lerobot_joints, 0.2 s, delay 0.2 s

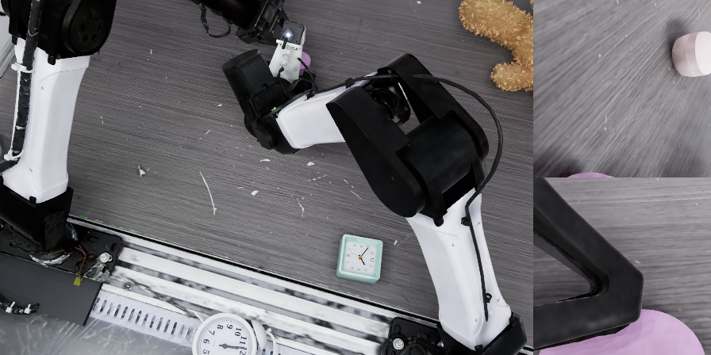R joints 54 133 75 15 46 34, 407 42 13, 87 -2 -48, -3 -100 -1, 56. L joints -15 131 91 -24 55 -6, 441 48 51, 2 -85 -53, -38 -49 78, 0. Camera -96 -56 703, 38 11 -92, 28 -96 0
{"right_j1.pos": 53.8, "right_j2.pos": 132.5, "right_j3.pos": 75.3, "right_j4.pos": 15.0, "right_j5.pos": 46.1, "right_j6.pos": 34.3, "right_grip.pos": 59, "left_j1.pos": -15.2, "left_j2.pos": 130.8, "left_j3.pos": 90.8, "left_j4.pos": -24.1, "left_j5.pos": 54.8, "left_j6.pos": -6.3, "left_grip.pos": 0}

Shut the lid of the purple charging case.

{"right_j1.pos": 53.8, "right_j2.pos": 132.5, "right_j3.pos": 75.3, "right_j4.pos": 14.9, "right_j5.pos": 46.2, "right_j6.pos": 34.3, "right_grip.pos": 81, "left_j1.pos": -15.2, "left_j2.pos": 130.8, "left_j3.pos": 90.8, "left_j4.pos": -23.9, "left_j5.pos": 54.8, "left_j6.pos": -6.3, "left_grip.pos": 1}
